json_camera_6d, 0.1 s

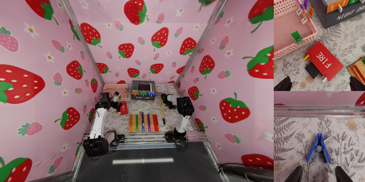R 464 191 953, 77 40 51, 2 77 -64, 55. L -200 119 786, 30 4 95, 88 38 -29, 94. Camera 893, 0 -63 -77
{"right": {"position": [0.464, 0.191, 0.953], "rotation": [0.643, -0.496, -0.583, 0.018, 0.771, -0.636], "gripper": 0.055}, "left": {"position": [-0.200, 0.119, 0.786], "rotation": [0.372, -0.925, -0.075, 0.880, 0.377, -0.289], "gripper": 0.094}}

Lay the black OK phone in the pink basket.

{"right": {"position": [0.463, 0.188, 0.949], "rotation": [0.649, -0.491, -0.581, 0.023, 0.776, -0.630], "gripper": 0.056}, "left": {"position": [-0.200, 0.119, 0.786], "rotation": [0.372, -0.925, -0.075, 0.880, 0.377, -0.289], "gripper": 0.094}}
